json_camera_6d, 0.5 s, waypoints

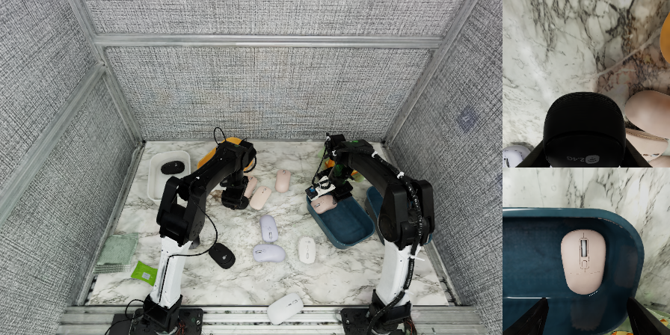R 283 94 948, -5 59 81, -44 -74 51, 75. L -56 119 943, -2 66 75, 25 -72 64, 59. Camera 881, 1 -63 -77
{"right": {"position": [0.283, 0.094, 0.948], "rotation": [-0.896, 0.332, -0.294, -0.442, -0.737, 0.511], "gripper": 0.075}, "left": {"position": [-0.056, 0.119, 0.943], "rotation": [-0.968, -0.198, 0.154, 0.250, -0.723, 0.644], "gripper": 0.059}}

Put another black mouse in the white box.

{"right": {"position": [0.284, 0.085, 0.937], "rotation": [-0.898, 0.338, -0.283, -0.438, -0.750, 0.495], "gripper": 0.076}, "left": {"position": [-0.056, 0.108, 0.929], "rotation": [-0.966, -0.206, 0.158, 0.260, -0.743, 0.616], "gripper": 0.039}}
